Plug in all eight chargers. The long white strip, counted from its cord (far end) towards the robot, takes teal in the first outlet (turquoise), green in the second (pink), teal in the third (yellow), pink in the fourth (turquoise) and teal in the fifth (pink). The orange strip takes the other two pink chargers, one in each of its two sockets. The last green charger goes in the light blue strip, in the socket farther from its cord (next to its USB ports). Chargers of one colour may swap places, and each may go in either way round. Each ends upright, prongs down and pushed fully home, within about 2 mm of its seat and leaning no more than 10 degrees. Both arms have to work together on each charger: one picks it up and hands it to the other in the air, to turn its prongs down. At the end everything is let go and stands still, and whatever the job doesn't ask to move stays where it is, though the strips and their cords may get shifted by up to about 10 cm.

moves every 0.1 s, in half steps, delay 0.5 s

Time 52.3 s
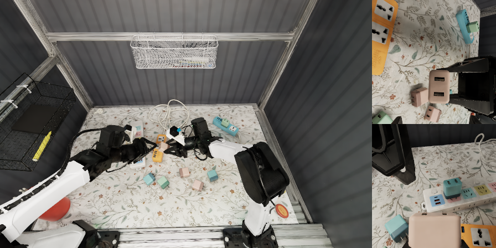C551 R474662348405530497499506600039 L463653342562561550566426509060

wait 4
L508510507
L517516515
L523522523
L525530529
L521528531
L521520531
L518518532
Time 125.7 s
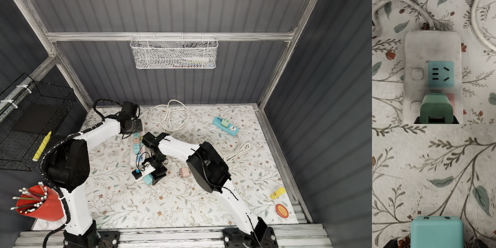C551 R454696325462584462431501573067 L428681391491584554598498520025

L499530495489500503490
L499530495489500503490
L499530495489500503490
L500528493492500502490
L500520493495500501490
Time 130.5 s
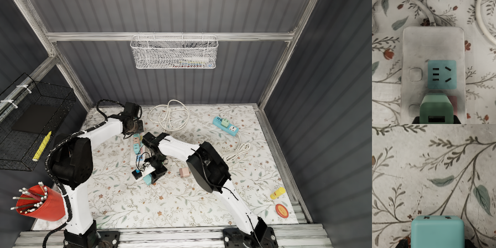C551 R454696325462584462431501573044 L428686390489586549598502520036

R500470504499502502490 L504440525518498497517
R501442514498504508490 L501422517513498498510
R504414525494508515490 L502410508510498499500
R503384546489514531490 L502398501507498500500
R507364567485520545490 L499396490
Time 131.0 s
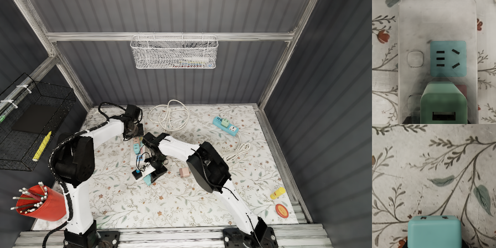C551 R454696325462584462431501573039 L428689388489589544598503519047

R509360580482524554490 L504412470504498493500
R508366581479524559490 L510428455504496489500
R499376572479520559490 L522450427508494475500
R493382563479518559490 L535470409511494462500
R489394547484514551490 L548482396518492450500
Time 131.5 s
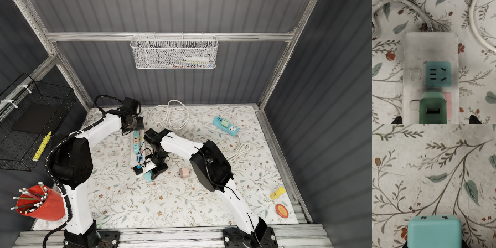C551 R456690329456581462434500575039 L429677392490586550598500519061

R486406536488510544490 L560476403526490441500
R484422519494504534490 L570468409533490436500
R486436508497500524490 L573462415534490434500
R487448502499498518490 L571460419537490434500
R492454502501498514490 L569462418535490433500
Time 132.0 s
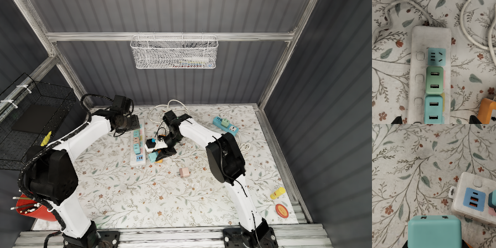C551 R461674345430562464450494586039 L429665381498584554596488523061

R492456502501498514490 L566462416535488433500
R491456504502500513490 L564460415534488432500
R492460505502500513490 L557458422532488433500
R495468504502500508490 L549460429529488438500
R498480503 L533466452524486451500
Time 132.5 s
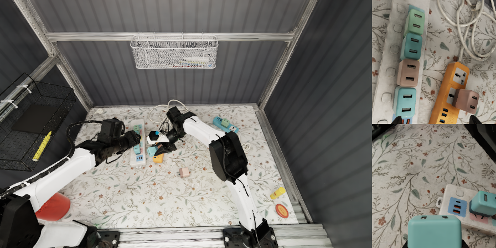C551 R460669348423553464454493588039 L438663358521572567584452525061

R501496503 L521472468518486462500
R503506502 L508478491513488475500
R502510501 L501486498509490485500
R503508499 L498492503507492492500
R501508498 L500498500505496496500
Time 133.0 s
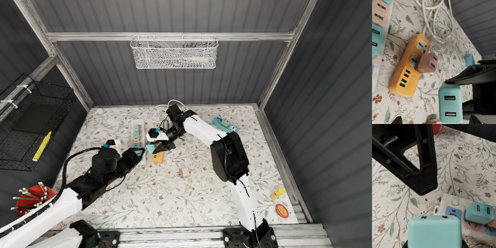C551 R459663348420548464454490588039 L450659339541548578559421518061

R501508498
R501508498 L502504497
R501508498 L501502498
R501508498
R501508498
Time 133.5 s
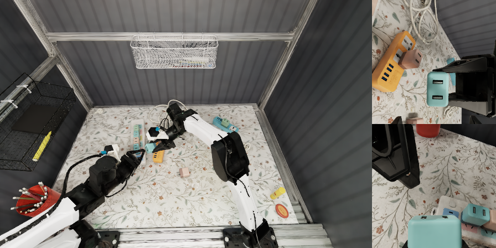C551 R459662348420547464454489588039 L451656337542538582548414516061

R501508498
R500508500
R500506500 L501504498
R500506500 L501504498
R500506500
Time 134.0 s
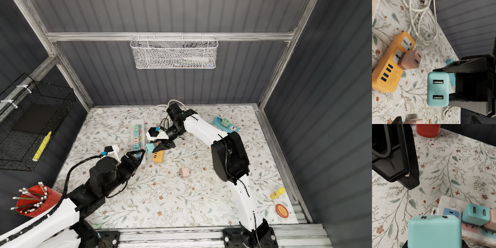C551 R459662348420547464454489588039 L451656336541537583547413515061

R500506500
R500506500
R500506500 L509506508
R500506500 L518512517
R500506500 L522516525
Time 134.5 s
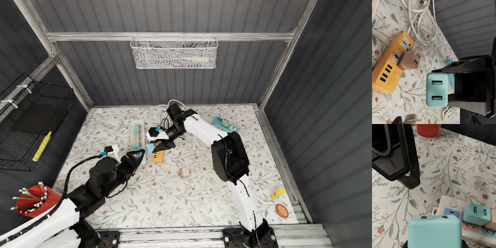C551 R459662348420548464454490588039 L451656336541536583547413515061

R500504500 L521510531
R500504500 L520496533
R500504500 L518488536505498496500
L519482539508500495500
L519478542509500493500
L520478537509500493500
L518480536508500495500
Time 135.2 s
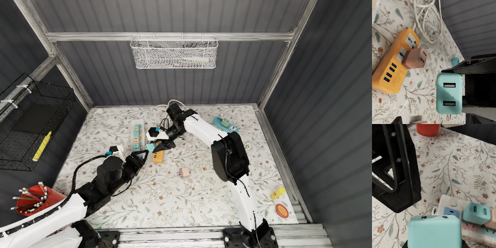C551 R459663348420548464454490588039 L454661339541540582549415517061

L513478529508500495500
L509476524506500494500
L506476517505500496500
L504478516
L503480515
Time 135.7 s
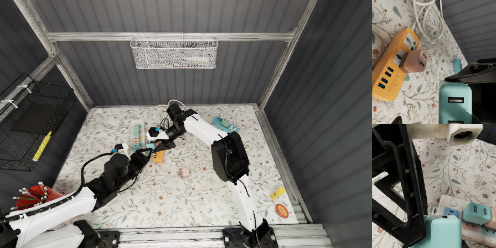C551 R459663348420548464454490588039 L457664343541540582549415517061

L504482514
L503486511
L503494506
hold
hold
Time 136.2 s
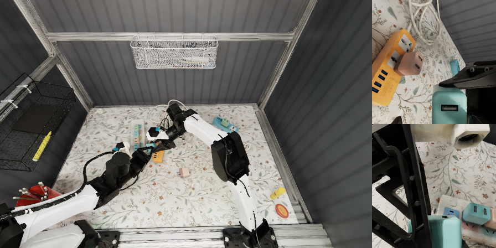C551 R459663348420548464454490588039 L458663345541538583548414516061

hold
hold
hold
L500500500500500500460
L500500500500500500460
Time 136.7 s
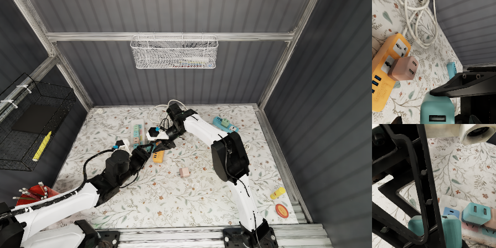C551 R459663348420548464454490588039 L458661346541537583547413515061

L500500500500500500467
L500498500502500501484
L500498500502500501485
L500498500502500501485
R500500500500500500521
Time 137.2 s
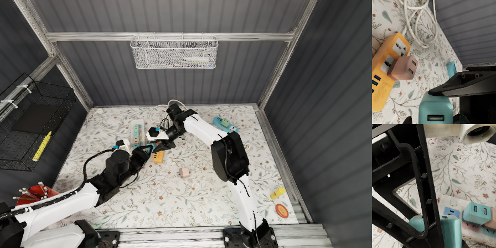C551 R459663348420548464454490588039 L458661346541537583547413515034

R500502500500500500521
R500500500500500500516
hold
hold
hold
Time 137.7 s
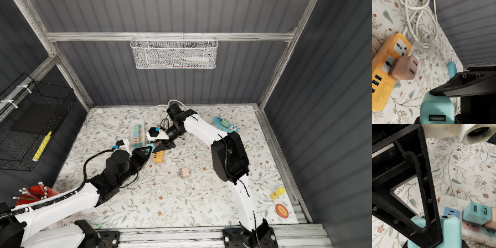C551 R459663348420548464454490588041 L458661346541537583547413515025

R511494504
R522488510
R539478516 L496498511498502503490
R553466524 L488498523494502510490
R554468518503502495500 L474496556487504525490
R551476504505502487500 L460498579481506540490
R546498481507504472500 L446506598473510554490
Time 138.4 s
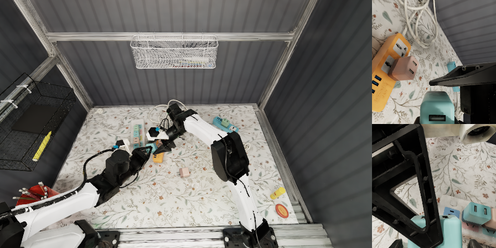C551 R459663348420548464454490588059 L458661346541537583548413515025

R546508465511508458500 L440514602468512562490
R550510455517512447500 L440528594462516568490
R547502456523514442500 L439540587457518570490
R548502461527518439500 L432544583453518572490
R551510469526520436500 L429542581453516572490
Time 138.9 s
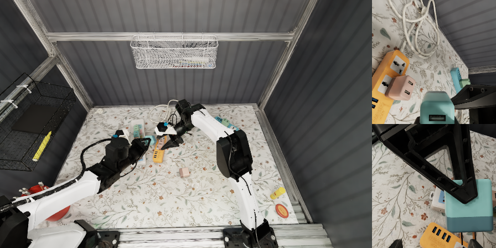C551 R469662354421552467457492590059 L455657358537543582556419517025

R556520473524522435500 L426542577453516572490
R556522475526524436500 L422542573452514574490
R560522473524524435500 L421564558452510569490
R562516474527524435500 L423586540452508562490
R559508479527524439500 L431612503454504550490
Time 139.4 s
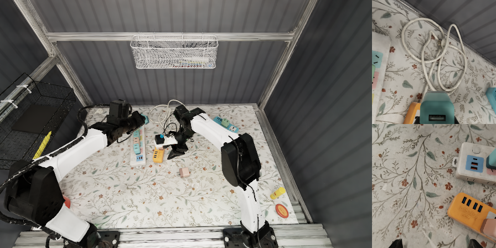C551 R477669344442577474460500592059 L444652386522564574582447521025

R559506479526522444500 L438620482459502538490
R553496485522520455500 L450598466468500527490
R545488491519516467500 L461568468478498517490
R531476499516512481500 L470550473483496513490
R521472503513508489500 L476532479488496509490
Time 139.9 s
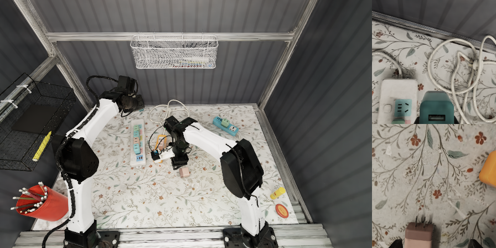C551 R484678336476596487469505595059 L435655408502578563597482519025

R515468502509504496500 L478516487493496508490
R509468501508502498500 L480514486493496508490
R507468500507502500500 L480516486491494507490
R507468500507502500500 L479516485491494507490
R505470499 L481516484492494505490
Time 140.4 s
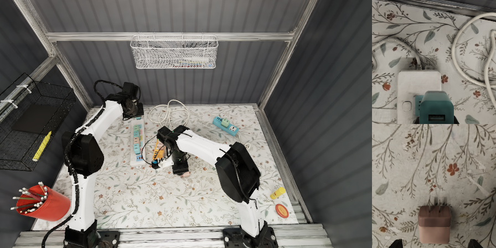C551 R491683333499600496478504598059 L431668406494585552598496518025

R503478499 L485514486494496503490
R500490500 L493510489495498501490
L499498495
R497504501 L503494499
R496504502 L503492499
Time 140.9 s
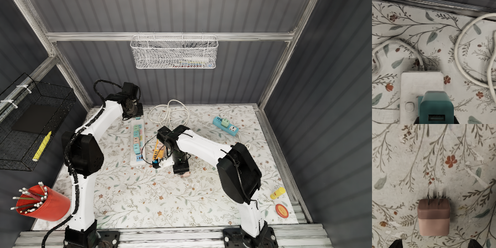C551 R492681333501600499480502598059 L429668406492585552598498519025

R496504502 L502492501
R496504502 L502492501
R496504502 L502492501
R496504502 L502492501
R496504502 L502492501
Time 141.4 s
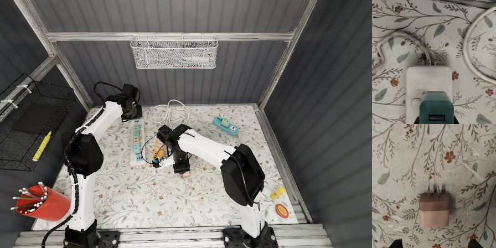C551 R492679333501600500480500598059 L428671404490587549598500520025

R496502502 L502492501
R496502502 L502494501
R497504501 L501502498
R499504502 L499510495
R500506500 L498518492
R500506500 L497518494
R500506500 L498512499
R500504500 L498506503
L498502503505500499490
L499504502
L499508502
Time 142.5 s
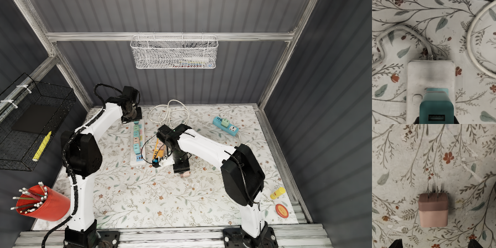C551 R492678333501600500480500598059 L427673402489588547598501520025

L499510502
L499508502
hold
hold
hold
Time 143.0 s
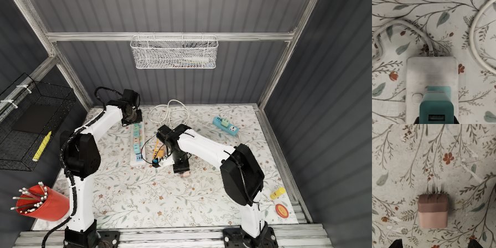C551 R492679333501600500480500598059 L427676401490587548598501520025

hold
hold
hold
L499496502
hold
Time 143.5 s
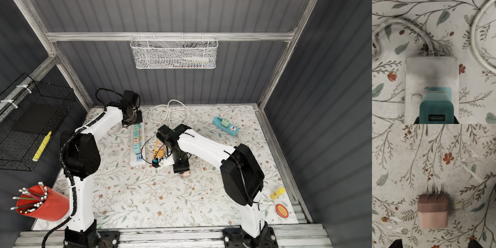C551 R492679333501600500480500598059 L427677401490587548598501520025

hold
hold
hold
R499524497499498502508 L500504500
R498546496499496502508 L499506502
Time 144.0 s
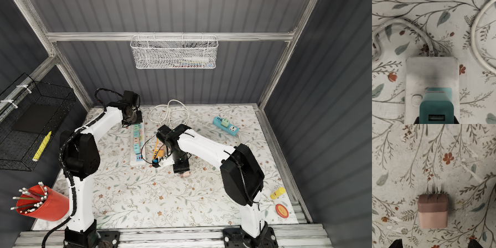C551 R492679333501600500480500598059 L427677401490587549598501520025

R499566495497496501505 L499510502
R498574496 L500510500
R495566501 L500514500
R494558503 L501514498
R494544503501496505500 L502512501
R494538503502496504500 L502512501
R496524502 L502512501
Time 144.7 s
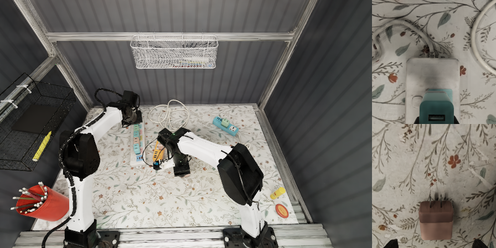C551 R492685332501600499480501598067 L427677401490587549598500520025

R497516501 L502516501
R500508500 L502516501
R504508498 L502516501
R505506496 L501524498
R505506496 L500534496
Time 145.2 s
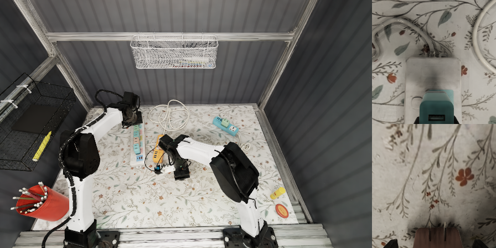C551 R492695333500600499479501598067 L426679401490586549598500520025

R505506496 L500540493496500500490
R504504498 L501542491
R501502498 L500544488493502500490
L501554487493502500490
L499564486490502501490
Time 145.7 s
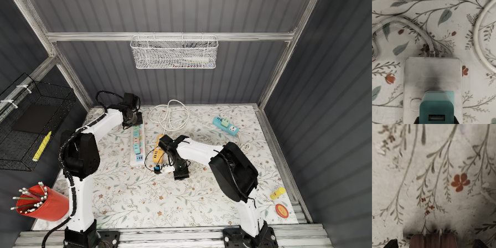C551 R491696333499600500479500598067 L426681401490586550598500520025

L500574484487500502490
L500584481486500501490
L499594478483502501490
L498598476480502502490
L498602476478502501490
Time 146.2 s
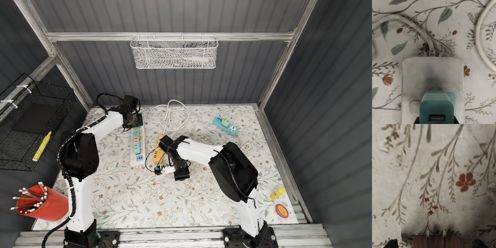C551 R492696333500600499478501598067 L426683401490585552598499520025

L498590476478502501490
L499578478477502503490
L500566481480500502490
L500554484480500502490
L499546486480500502490
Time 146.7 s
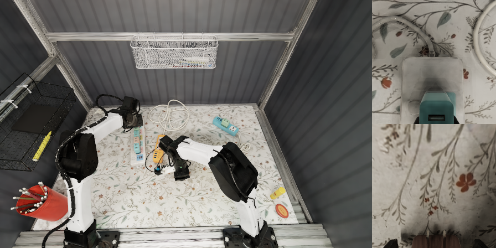C551 R492696333500600499478501598067 L426683402491583555598498520025

L500542488482502503490
L502538489483502501490
L502534492485502503490
L501530494486500501490
L502528497487500502490
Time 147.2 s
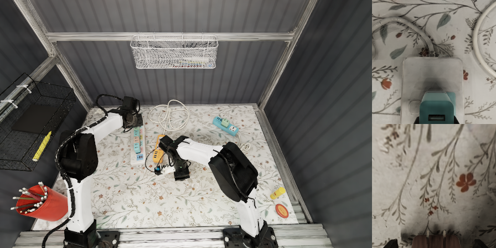C551 R492696333500600499478501598067 L426682402491583555598498520026

L502528497487500502490
L502532497489502503490
L504534498490502501490
L504538498490502501490
L504538498490500501490
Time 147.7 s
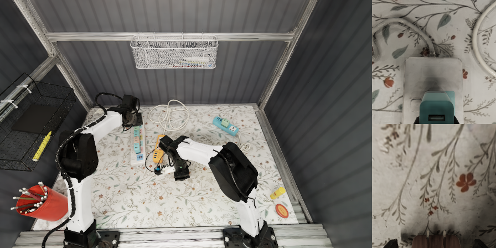C551 R492696333500600499478501598067 L426681402490584553598498520026

L502538497490500501490
L504538498490500501490
L503534499490502501490
L502526497492502502490
L501516494
L501514494
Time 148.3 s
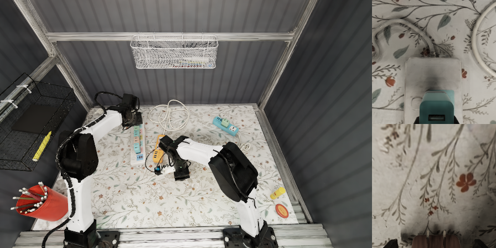C551 R492696333500600499478501598067 L426680402490584553598499520026

L501514494
L501514494
L501514494
L501512494
L501512494
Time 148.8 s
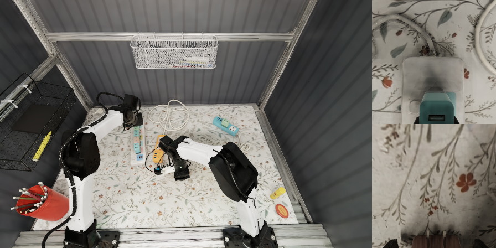C551 R492696333500600499478501598067 L426682402490586551598500520026

L501512494
L500512496
L500512496
L500512496
L499510495
L499510495
L499510495
L500510496
L500510496
L500510496
L499508495
L499510495
L499510495
L500520493
L499530490
L500540488496500500490
L499550486494500499490
L499548486494498499490
L499560483491498499490
L498570480491498499490
L497580477488500500490
L497586477487500499490
L497590477485500498490
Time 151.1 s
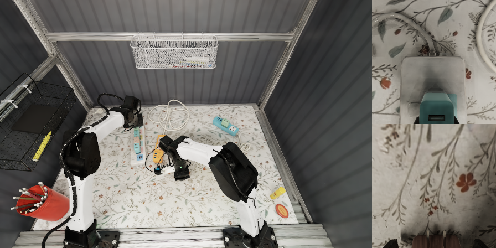C551 R492696333500600499478501598067 L426684402490585551598500520026

L499580478485498498490
L498570480485498498490
L500534488487498499490
L501496498489498498490
L502498497490498497490
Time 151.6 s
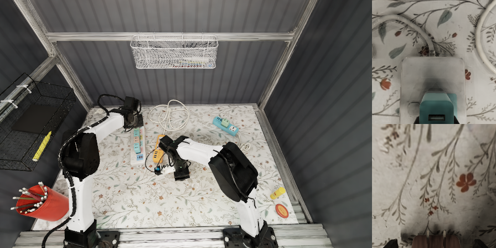C551 R492696333500600499478501598067 L426684403489584554598500520026

L500500496495498497490
L500500496
L500500496
L500500493
L500500496
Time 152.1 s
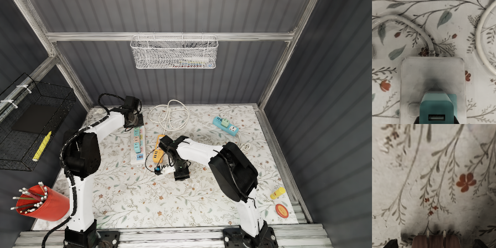C551 R492696333500600499478501598067 L427684403489585552598501519026

L499500495
L500500496
L499500495
L499500495
L501500494
L501500494
L499500495
R500500500500500500460 L499500495498498496520
R500500500500500500460 L500500496498498496520
R500500500500500500476 L500498496499498497515
R500500500500500500488 L499470509509498496500
R500500500500500500488 L500450519516498496500
R500500500500500500488 L500452519515498497500
R500486500 L499452518515498497517
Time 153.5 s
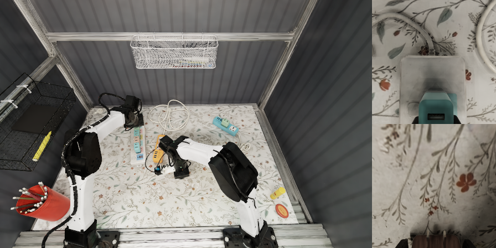C551 R492696333500600499478501598044 L427686402489587549598502519036

R500474500499502502490 L499452518514498499517
R495454501497510505490 L500458516513498498510
R491440504495518509490 L497472512507498500500
R482442508490534513490 L498490508
R476448509485546517490 L497500505
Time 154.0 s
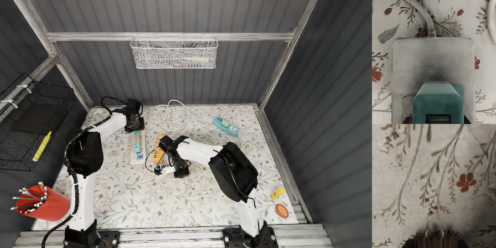C551 R492696333500600499478501598039 L427690400490589545598502519047

R474462508481556521490 L498490503
R476476509476562521490 L496482502
R474488508473566521490 L497462498
R466490510473566521490 L496446491
R464486514471566522490 L496428486
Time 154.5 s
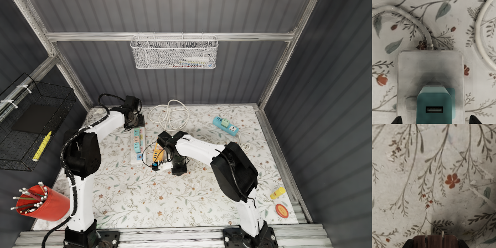C551 R489689333496600497485503599039 L427685402491586549598499520061

R458480519471566525490 L498420480497500501500
R460476525470566524490 L509422457502498501500
R462474524468566523490 L522430436507496500500
R460472525463564523490 L545442404517492499500
R461472526463562523490 L565452385525490496500
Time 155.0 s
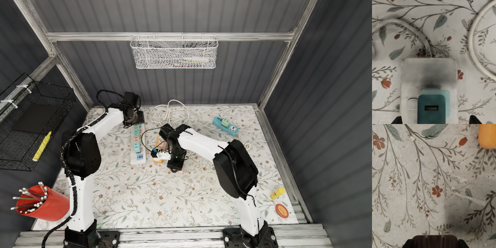C551 R484686335482598488520516597039 L428678403491586551598499520061

R461470526461562523490 L583456379534488494500
R464468525461562523490 L583448387542486492500
R463464527459560522490 L576446391545480491500
R463460531459558522490 L569446392547478491500
R464456537456556523490 L568448389547476491500
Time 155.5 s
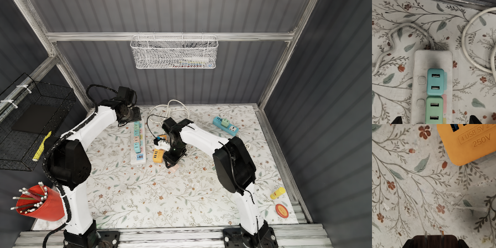C551 R478682338466592480551536578039 L429663392490583555597497523061

R469456537454554524490 L563452386545474491500
R470454538452552523490 L561458392545472491500
R471452537450550522490 L559466396546468492500
R472450535448548521490 L557488420546466492500
R475448534447546522490 L554506439548466494500
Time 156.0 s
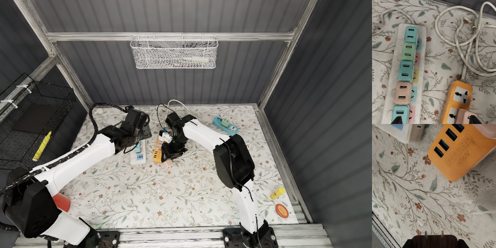C551 R473678342449582474570557544039 L448653365492568572596486524061

R480446534446544521490 L539522470540468498500
R484444539443542522490 L529534487533472503500
R486440540441538521490 L509524496523480504500
R488440540441536521490 L499514497515486506500
R491442534442532519490 L495510497508492507500
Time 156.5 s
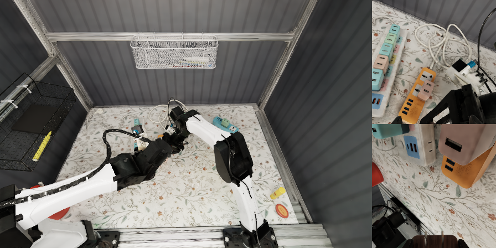C551 R469671347434569470572570501039 L466643343491546588592470525061

R494444529445530519490 L497516494504496509500
R494452526457524518490 L500520493500498512500
R495460525468518516490 L500520493500500512500
R496470519480510514490 L499522495499500513500
R497480512491506511490 L498520496498500511500
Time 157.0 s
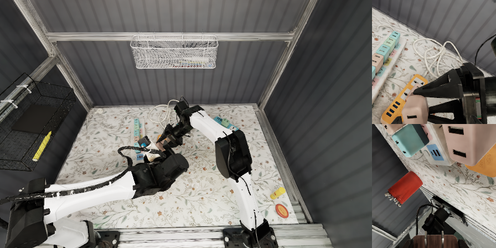C551 R467663354421552468561568460039 L471645342481532593587461531061

R498484511497504510490 L498512499498500508500
R500488512501502510490 L501504498
R501490510502502508490
R502490508502500508490
R503494506503500506490
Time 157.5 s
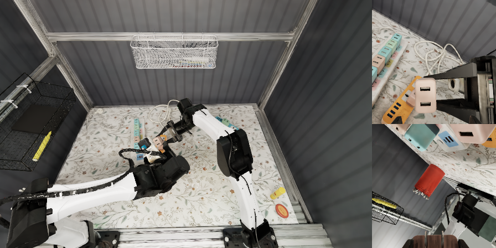C551 R467658356415540467552558437039 L471646341479530593587462532061

R502494504
hold
hold
hold
hold
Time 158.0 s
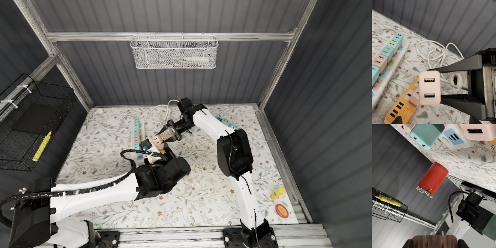C551 R466657357413538468549558435039 L471647341479530593588464532061

hold
L496502514
L492506525
L491510534
L488518540
L491522539
L495524536
